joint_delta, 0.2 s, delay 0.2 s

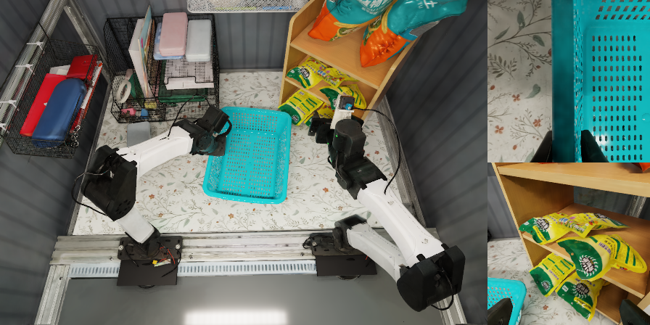R joints 19 47 35 -4 24 8, 318 -261 255, 96 -7 -27, -9 -100 -3, 90. L joints -38 95 65 -38 -13 -26, 319 101 92, 42 -7 -90, -15 -99 1, 20. Camera -186 -5 936, 46 1 -89, -2 -100 -2

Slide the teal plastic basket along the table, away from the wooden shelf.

L537457452508517541495
